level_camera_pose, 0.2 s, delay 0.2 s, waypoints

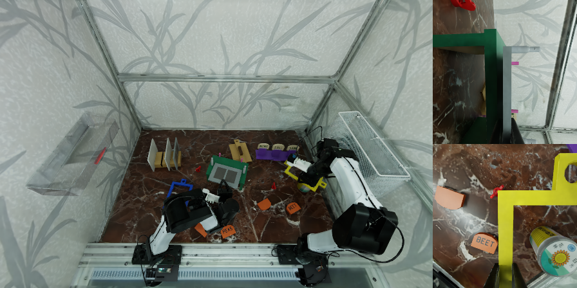R 391 719 387, -17 97 16, 67 0 74, 12. L 40 793 411, -5 10 99, 3 -99 10, 6. Camera 886, 1 77 64, 100 -1 0
R598680347483597516567500574012 L510698353495510599503401510006

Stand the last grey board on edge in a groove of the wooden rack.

R598680347482597516567500574000 L495694343492525597533409526000
